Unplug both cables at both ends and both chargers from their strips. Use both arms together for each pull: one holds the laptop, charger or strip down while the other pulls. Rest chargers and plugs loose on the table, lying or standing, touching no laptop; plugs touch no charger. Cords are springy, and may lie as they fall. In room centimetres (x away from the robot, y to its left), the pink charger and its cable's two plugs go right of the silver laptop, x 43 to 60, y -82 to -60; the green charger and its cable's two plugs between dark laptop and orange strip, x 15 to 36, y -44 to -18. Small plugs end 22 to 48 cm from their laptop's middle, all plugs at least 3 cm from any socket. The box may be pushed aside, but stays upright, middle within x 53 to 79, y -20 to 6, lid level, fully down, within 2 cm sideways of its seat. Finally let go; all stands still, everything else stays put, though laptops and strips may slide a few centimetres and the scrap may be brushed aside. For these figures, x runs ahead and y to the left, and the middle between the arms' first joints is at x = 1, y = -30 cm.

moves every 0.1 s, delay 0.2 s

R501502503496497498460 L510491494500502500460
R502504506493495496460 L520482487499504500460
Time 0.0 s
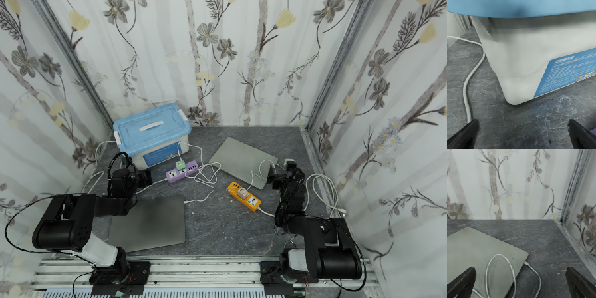C552 R564685371506511599600497494094 L404706380492545589599495512094

R501504509490492495460 L529474482499506501460
R500499513491490494471 L533472480498506501460
R498498513490488493480 L532480479495505501460
R497500509492490495494 L519494483493502501474
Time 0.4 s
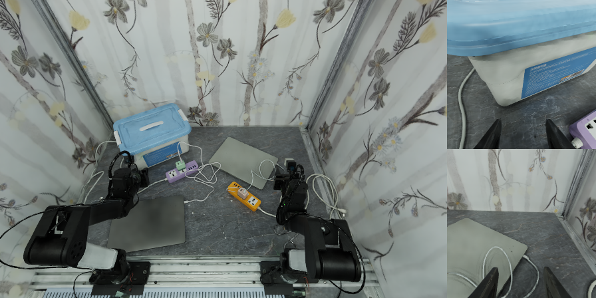C552 R566688373503520598600494499033 L412697377497542591600496505026

R496502508491490495500 L520493488494502501491
R497502508491490494500 L525488492496502501500
R499500510490489493500 L536480493497504500500
R499498508493491495500 L525480497
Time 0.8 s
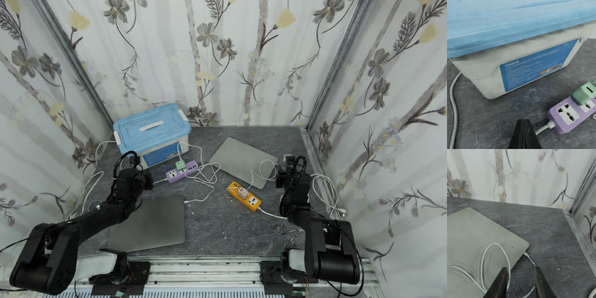C552 R566690375496530595599490508027 L421695372502548588600498499000

R498502508491490495500 L523483500499501500500
R498507508489490495500 L527488501498502501500
R499507510488489494500 L538487502498506501500
R499503507491491495500 L528490503498504501500
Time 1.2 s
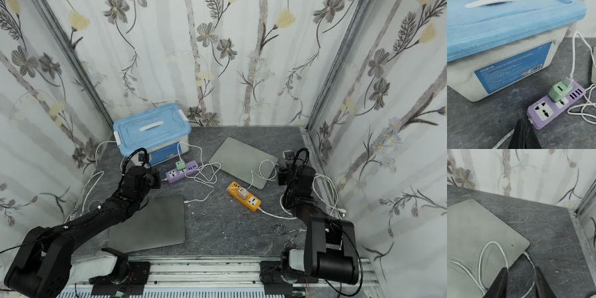C552 R567690378490538592598486516027 L431690371507548588600498494000

R498504506491490495500 L526493506498502501500
R499506506489490495500 L530495507497502501500
R500506509488489495500 L540494509498504501500
R500503507491491496500 L528493507
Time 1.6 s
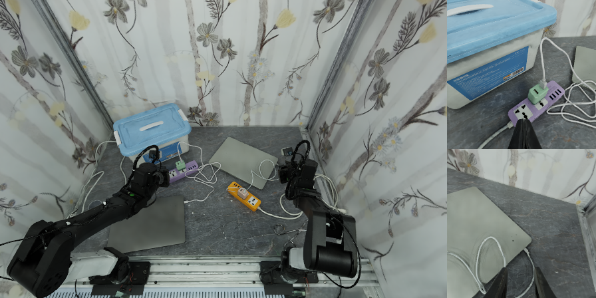C552 R567692380486548587595483525027 L442688372512549586599499487000

R499504505491491496500 L526493507499502501500
R498506504489490495500 L529493508498502501500
R500505508488489495500 L540491510498504501500
R500503506491491496500 L530493507499503500500
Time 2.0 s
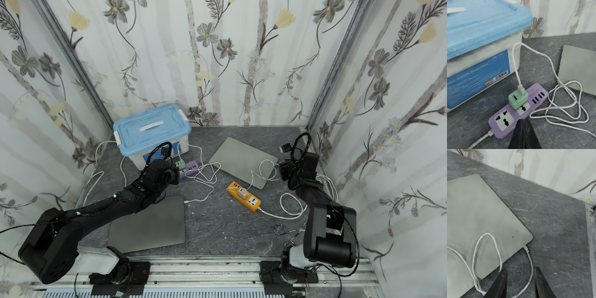C552 R568694383482557580592482534027 L453686375516550585598499482000

R500505503491491496500 L528496507499503501500
R499507502489490496500 L530498509498503501500
R500506506488489496500 L540496513498505501500
R500502505491491497500 L530496509498504501500
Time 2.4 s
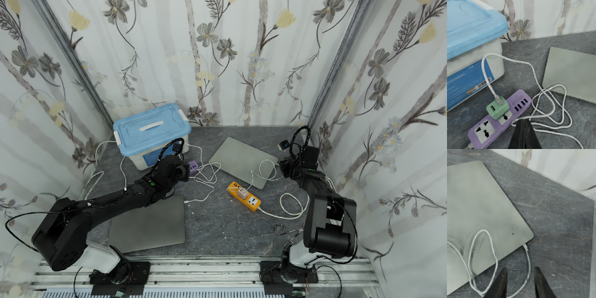C552 R569695385479565573588481542027 L464685377521551583597500476000

R499504502490491497500 L528499511498504501500
R499506501488490497500 L530503514498505501500
R500506505487489496500 L539505520497507501500
R500505502490491497500 L530505513498506501500
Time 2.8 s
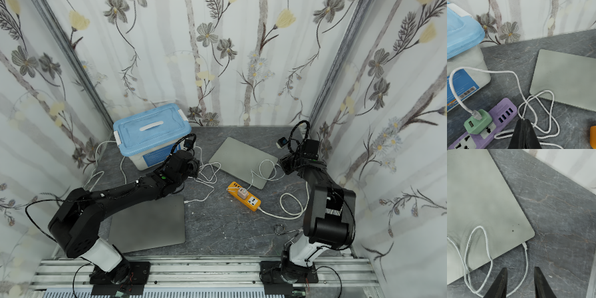C552 R570696388477573565584481551027 L473684382524552582596500472000

R500506500489491497500 L528506515498507501500
R500508499488491496500 L528508519498508502500
R502507504487490495500 L534510527498509502500
R501506500489493496500 L525510519498507502500
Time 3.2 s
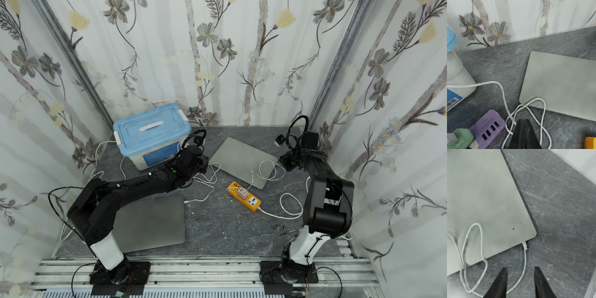C552 R570698390475579556579483559027 L483686388528553580594499467000

R501507498488492496500 L520514520498507502500
R501508498487492495500 L519515524498508502500
R502508502486490494500 L523517533498508501500
R500508499488492496500 L515514525498506501500
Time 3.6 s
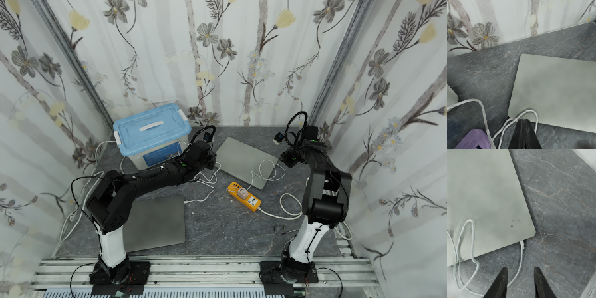C552 R572699393475585547574485566027 L491690394533555577592500461000

R498509496487492496500 L514516524498507502500
R497509495486491495500 L516516526498508502500
R498508499485489494500 L521518534498508501500
R497507497487491496500 L513517524497506502500
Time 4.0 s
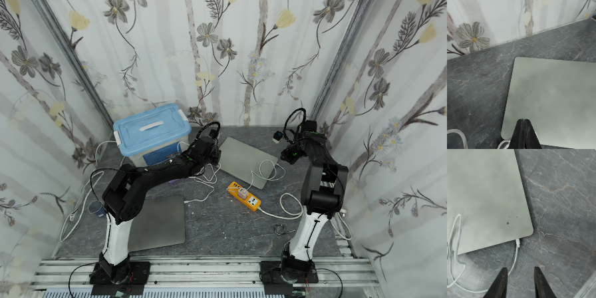C552 R573700396477590538569488572027 L496695403537556575590500456000

R498509494486491496500 L512521522497507502500
R498509491485492496500 L512519522497507502500
R498508494486491496500 L515517527498507501500
R497508493486492496500 L512519523497506502500
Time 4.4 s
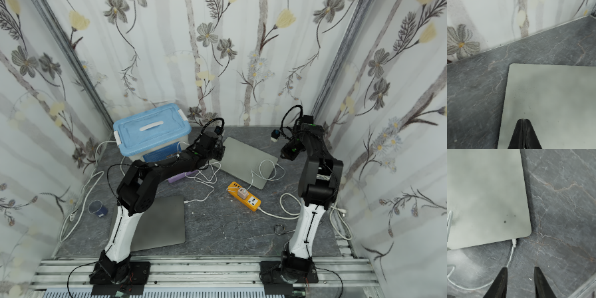C552 R574702399479594528563491577027 L502700412541556572587500451000

R496507490488494497500 L506517513497505503500
R496506489489494498500 L505515510497505503500
R496506489490495499500 L505513509497505502500
R497505492491495499500 L506511511498504501500
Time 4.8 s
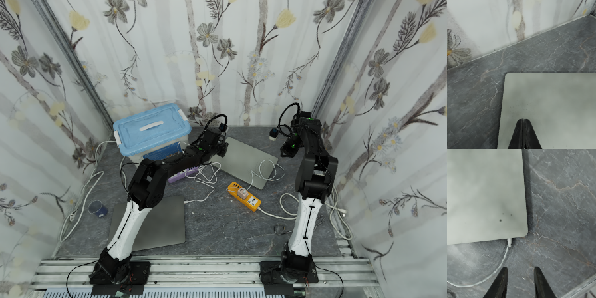C552 R575703400482596521558494581027 L505704418543558570585500447000

R497506492491496499500 L503513510497503501500
R496505491491496499500 L502514508497503502500
R495505491491496499500 L502513508497503502500
R495505491492496499500 L502512507498503502500
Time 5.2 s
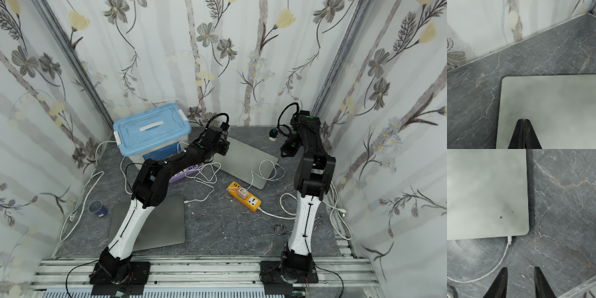C552 R576703401483597517556496583027 L507705421545558568584500445000

R495505491492496499500 L502512507498503502500
R495505490493496500500 L501511505498502501500
R496504491494497500500 L500510503498502501500
R495504491494497501500 L498509502
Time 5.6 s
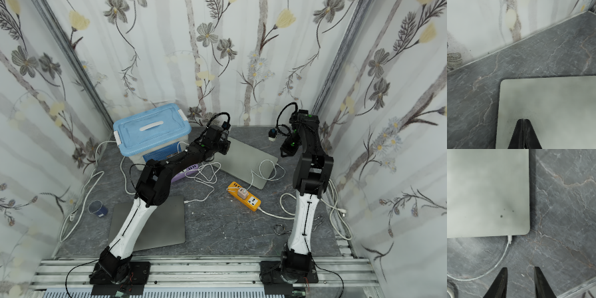C552 R575704401484598514554497584027 L508706423546558567583500444000

R495504492494498501500 L498507502
R496503493495498501500 L498507502
R497503494497499501500 L498507502
R498501496 L498506502
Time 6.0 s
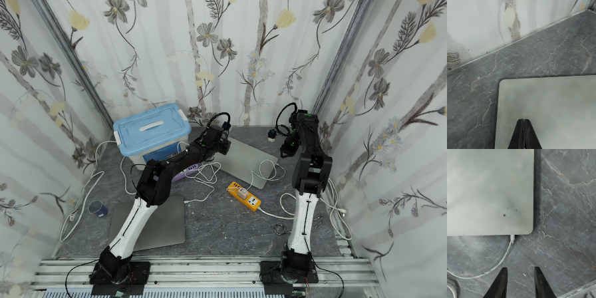C552 R575704400484598510553500585027 L508707423546558567582500443000

L499505501
hold
hold
hold
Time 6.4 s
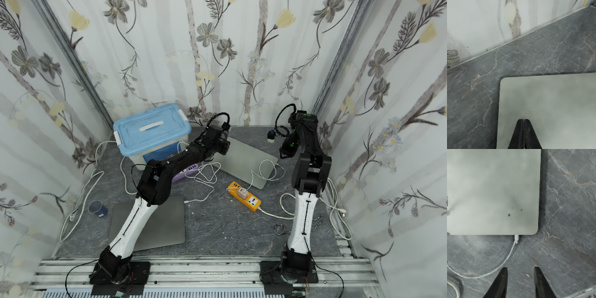C552 R574705399483598508552502585027 L508709424546560566582500443000

hold
R500497501
R500496502
R500496502
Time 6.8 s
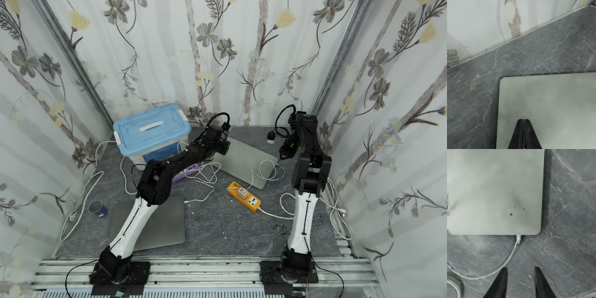C552 R574705398483598507552503585027 L508708424546560566582500443000

R500496502
R500496502
R500496502
R500497502
R500497502
R500497502
R500497501
R500497501
R500497501
R500497501
R498511500 L502511500
R496523499 L503521501
R496524498 L502522501
R496525502 L500525500
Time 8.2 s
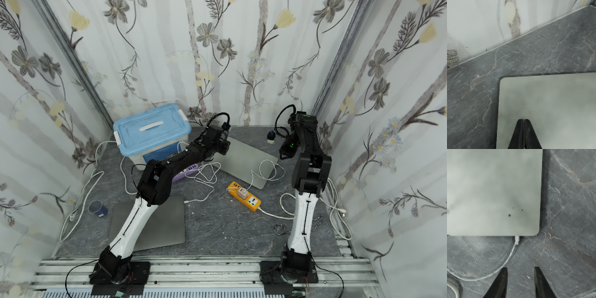C552 R574709397483598507552503585027 L508710424546559566582500443000

R496522505 L499521499
R496520504 L499517498
R497518503 L498519498499499501500
R497515504 L497522497
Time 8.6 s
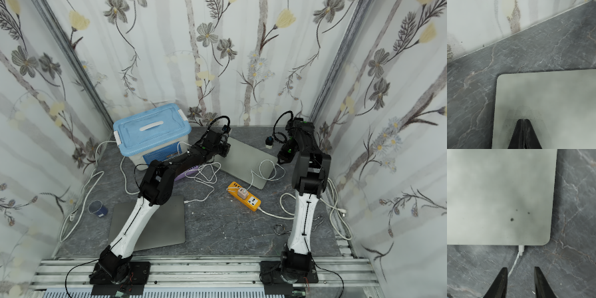C552 R573716397483598507552503585027 L508714425547559566582500443000

R497514502 L497523496497499502500
R497511501 L497520496497499502500
R497510500 L497516496
R498510500 L497512497
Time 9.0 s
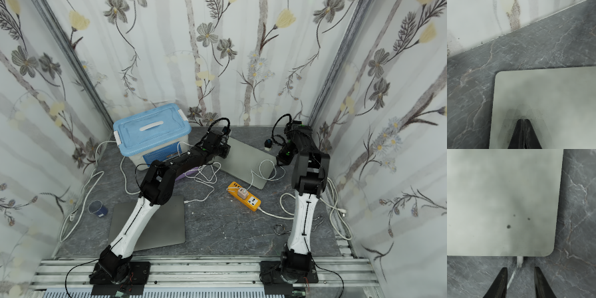C552 R573719398483598508552502586027 L508717425546560566582500443000

R497513499 L497510497
R497514499 L497510497
R497513499 L497510497
R497512498 L497510497
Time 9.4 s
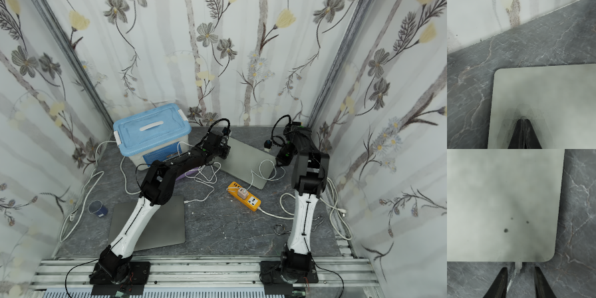C552 R573720398483598510552500585027 L508718425546560565582500443000

R498510497 L498508498
R498510496 L498507498
R497510496497500500500 L498507497
R498509496 L498507497
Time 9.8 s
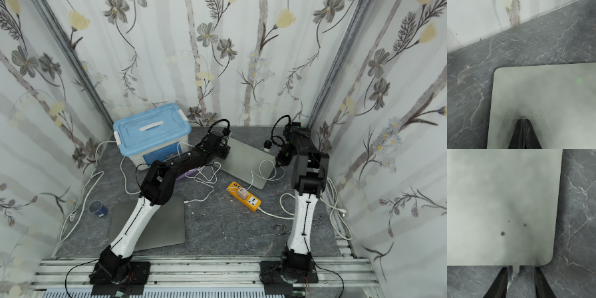C552 R573721399484598511552499585027 L508718425546560566582500443000

R498507498 L498507497
R500507498 L498506497
R501506498 L498506497
R501506498 L498506497
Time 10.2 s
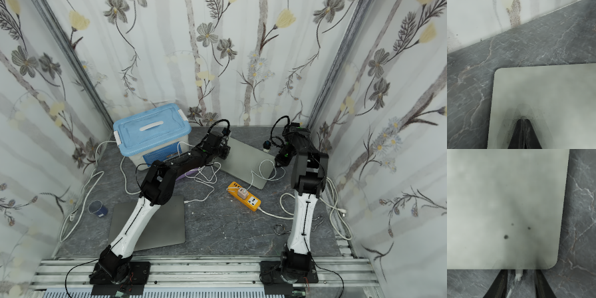C552 R572722398483598510552500586027 L508718425546559566582500443000

R501506498 L498506497
R501505498 L498506497
R501503498 L498506497
L498506497
L498505498
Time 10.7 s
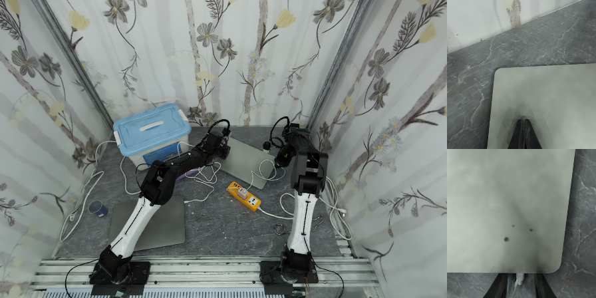C552 R572723398483598509552501586027 L508718425546559566582500443000

L499504498
L499504498
L499504498
L499504498
L499504498
L499504498
L499504498
L499504498
L499504498
L499504498
L499504498
R500501499499500500473 L497510497497500502500
R500500499499500500473 L495516495496500503500
R500501499499500500491 L494522493494500504500
R500500499500500500495 L492528492493500505500
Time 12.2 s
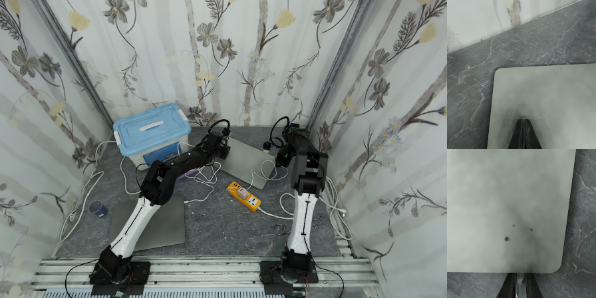C552 R572723398483598509552501586006 L508718425546559566582500443000

R504499496499501499495 L491533490491500506500
R508498493498501498495 L489539489490499507500
R508498494498501498495 L487545487489499509500
R506498494498501498495 L486551486487499510500
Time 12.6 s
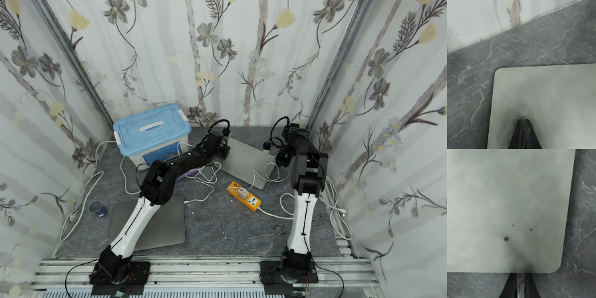C552 R572723398483598509552501585006 L508718425546559566582500443000

R512498490496502497495 L486551486487499509500
R517497486495502495495 L486550486487499509500
R522496482493503494495 L486550486488499509500
R526496479492503493495 L486550486488499509500
R528496478492504492495 L486550486488499509500
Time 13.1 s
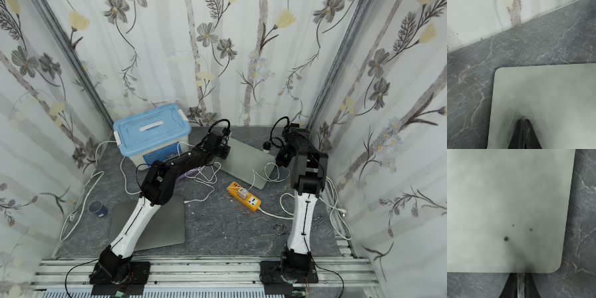C552 R572723398483598509552501585006 L508718425545560566583500443000

R531495476491504492495 L486550486488499509500
R533495474491504491495 L486550486488499509500
R535495473490504490495 L486550486488499509500
R538495471489505490495 L486550486488499508500
R539495470489505490495 L486550486488499508500
R538495470490493489495 L486550486488499508500
R538495470492482488495 L486550486488499509500
R538495470491483488495 L486550486488499509500
R538495470491488489495 L486550486488500509500
R538495470488516490495 L486550486488500508500
R538495470485540492495 L486550486488500508500
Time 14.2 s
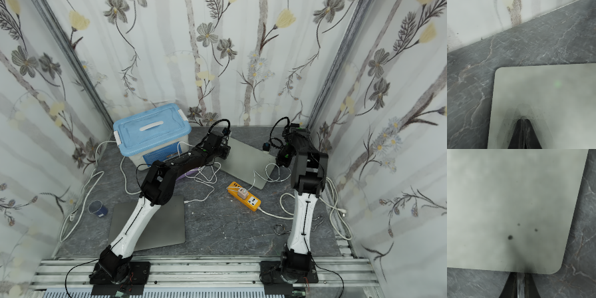C552 R572723398483598509543499590006 L508718425545560566583500444000

R538495470485539492495 L486550486488500508500
R538495471487529491495 L487550486488500508500
R539495472491495489495 L487550485488500509500
R539495472494467488495 L487550485488500508500
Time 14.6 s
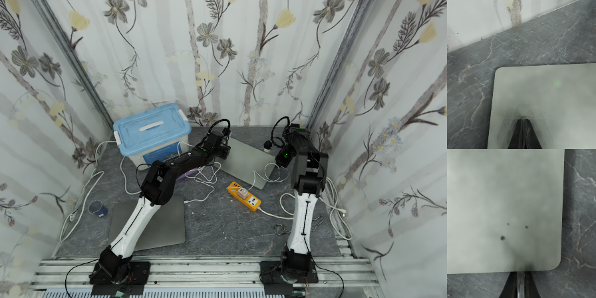C552 R572723397483598508562504578006 L508718425545560566583500444000

R539495472494469488495 L486550486488500508500
R539495472493480488495 L486550486488499508500
R538495472489512490495 L486550486488500508500
R538495471486539491495 L486550486488500508500
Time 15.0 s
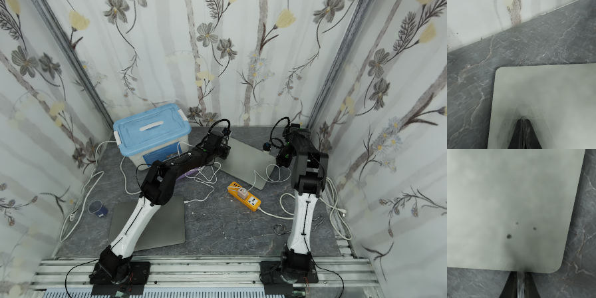C552 R572723398483598508544500590006 L508718424545560566583500443000

R538495471486538491495 L486550486488500508500
R539495472488528490495 L487550486488500508500
R539495473492495489495 L487550485488500508500
R539495474495467487495 L487550486488500508500
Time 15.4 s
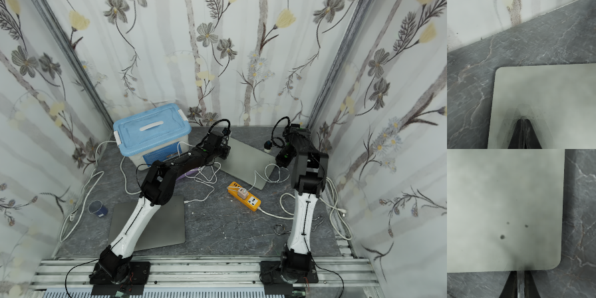C552 R572723397483598507562505578006 L508718424545560566583500444000

R539495474495469488495 L487550486488500508500
R539495473493479488495 L487550486488500508500
R538495472489512490495 L487550486488500508500
R538495472487539491495 L487550486488500508500
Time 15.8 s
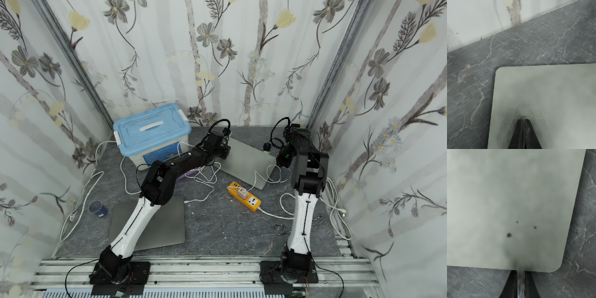C552 R573723397483598508543501590006 L508718424545560566582500443000

R538495472487538491495 L487550486489500508500
R539495473488529490495 L487550486489500508500
R539495475492495488495 L487550486488500508500
R530495482498465490495 L486550486488499508500
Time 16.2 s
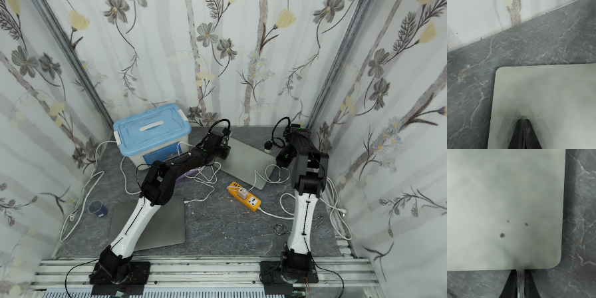C552 R575723395486599504564506577006 L508718424545560566582500443000

R514494490501463494495 L486550486488500508500
R506494495501473497495 L486550486488500508500
R504494497500508498495 L486550486489499508500
R503494497498538499495 L487550486489500508500
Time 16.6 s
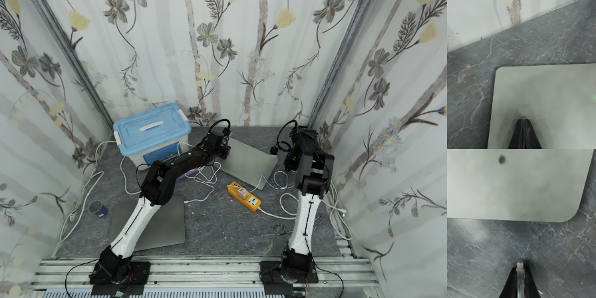C552 R583723390492600499545505589006 L508718424545560566582500443000

R503494497498537499495 L487550486488500508500
R503494497499526499495 L486550486488499508500
R502494497500502498495 L486550486489499508500
R502494497501484498495 L486550486488500508500
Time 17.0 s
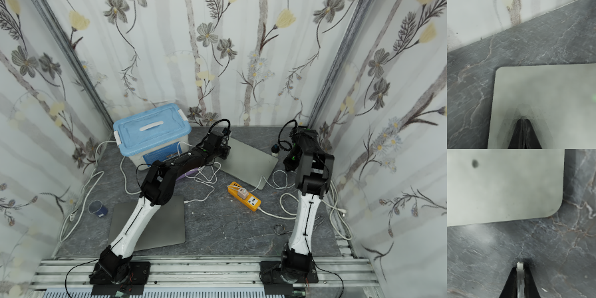C552 R583723391492600499567506574006 L508718424545560566582500443000

R502494497501483498495 L486550487488499508500
R503494497501488499495 L486550486489499508500
R503494498501493499495 L487550486489500508500
R503494498501496499495 L486550487488499508500
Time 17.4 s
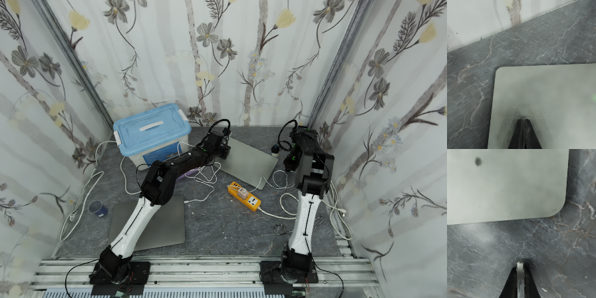C552 R583723390492600499559506580006 L508718424545560566582500443000

R502494498501497498495 L486550487488499508500
R502494498 L486550486489499508500
R502494498 L486550487489499508500
R502494499 L486550486488499508500
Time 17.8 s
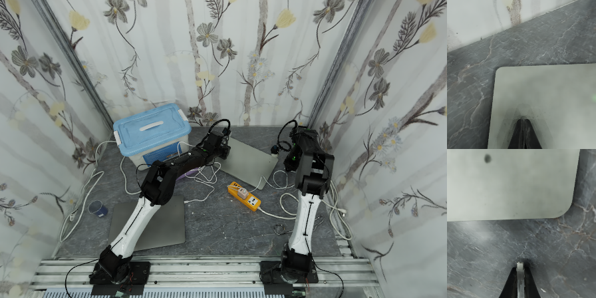C552 R583723390492600499557506582006 L508718424545560566582500443000

R501494500 L486550487488499508500
R501494501 L486550487488499508500
R500494502 L486550487489499508500
R500494503 L486550487489499508500
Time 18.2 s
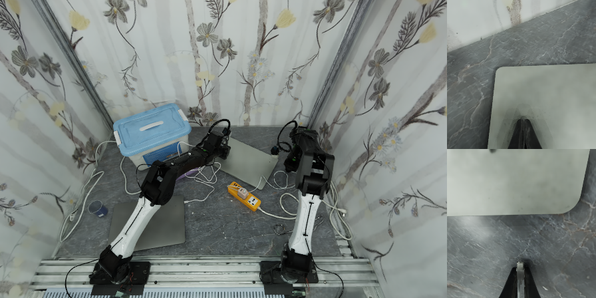C552 R584723389494600498556506583006 L508718424545560566582500443000

R499494503 L486550487488499508500
R500495503 L486550487488499508500
R500495503 L486550487489499508500
R500497503 L486550487489499508500
R499499502 L486550487488499508500
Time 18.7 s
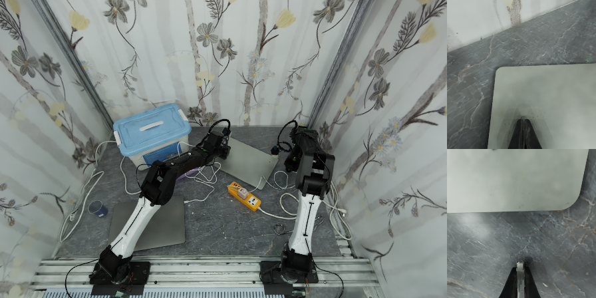C552 R584722389494600498556505583006 L508718424545560566583500443000

R499500502 L486550487489499508500
R499500502 L486550487489500508500
R499500502 L486550487488499508500
R499500502 L486550487489499508500
R500500502 L486550486489500508500
R500500502 L486550487489499508500
R500500502 L486550486488499508500
R499500502 L486550486488500508500
R501492504504503504495 L489537490491500506500
R503485506506506507495 L493524493494500504500
R510483511511510511495 L497511496497500502500
R518482517514513513495 L500498500500500500500
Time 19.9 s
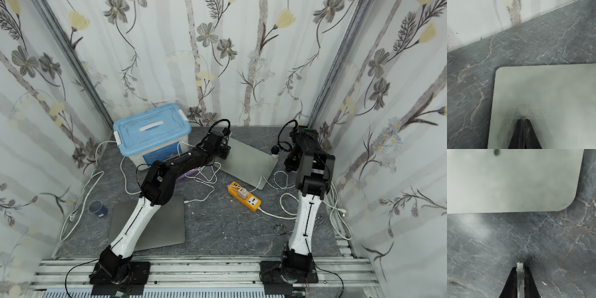C552 R583721389491600500557505582006 L508718424545560566583500444000

R519490518515513513495 L500484500501500499500
R516500518513511512495 L500470500502501499500
R506503514509507509495 L500470500
R500509509506503506495 L500457495503501498500
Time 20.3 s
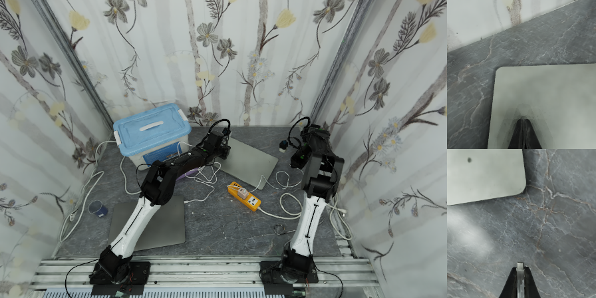C552 R590717393482597514567502574006 L508718424545561565583500444000

R498514506503502504495 L501443492506502496500
R500519503 L503429489508502494500
R500516503 L507431496510502492500
R500515501 L512426492515503489500
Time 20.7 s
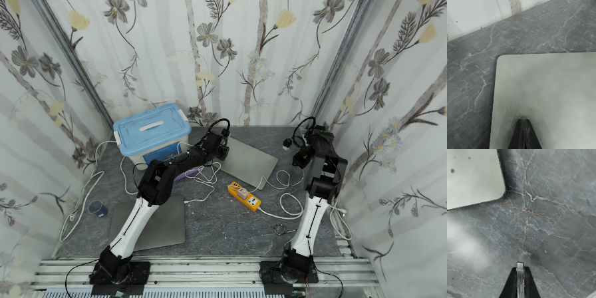C552 R591718395478596519569501573006 L504718418541568560583500444000

R500515499 L515425500517503487500
R499515498 L516425506518502487500
R499515497497501502495 L520425517519502486500
R499515497497501502495 L519427520519501486500
